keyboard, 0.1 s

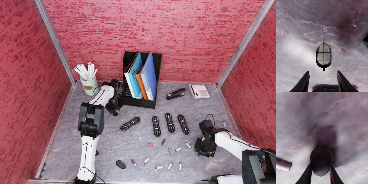R 370 896 307, 0 100 2, 87 1 -49, 32. L -141 865 560, 1 100 1, 78 -1 62, 53. Camera 910, 1 76 65, 100 -1 0

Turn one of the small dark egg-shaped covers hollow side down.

R> r1 w1 z16 L> f9 w1
